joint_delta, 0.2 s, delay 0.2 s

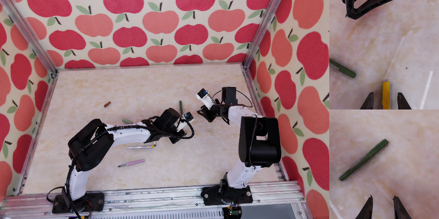R joints -5 96 50 -11 -33 -39, 386 -246 65, 49 50 -71, 70 -71 -2, 29. L joints -56 119 75 -3 6 6, 287 -146 46, 29 -63 -72, -90 -43 1, 31. Camera -137 -44 913, 53 -2 -84, -5 -100 -1

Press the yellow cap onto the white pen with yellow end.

R500500500500500500498 L500548521518504503499
